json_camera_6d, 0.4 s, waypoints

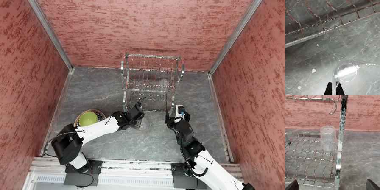R 184 93 863, -5 -70 71, 100 -4 4, 87. L -39 162 948, 26 13 96, 91 30 -29, 5. Camera 991, 3 -51 -86
{"right": {"position": [0.184, 0.093, 0.863], "rotation": [0.003, -0.713, -0.701, 0.999, -0.036, 0.041], "gripper": 0.087}, "left": {"position": [-0.039, 0.162, 0.948], "rotation": [0.322, -0.946, 0.042, 0.910, 0.297, -0.290], "gripper": 0.005}}

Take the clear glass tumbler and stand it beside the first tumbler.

{"right": {"position": [0.184, 0.093, 0.863], "rotation": [0.003, -0.713, -0.701, 0.999, -0.036, 0.041], "gripper": 0.086}, "left": {"position": [-0.047, 0.169, 0.953], "rotation": [0.320, -0.945, 0.074, 0.919, 0.290, -0.266], "gripper": 0.000}}
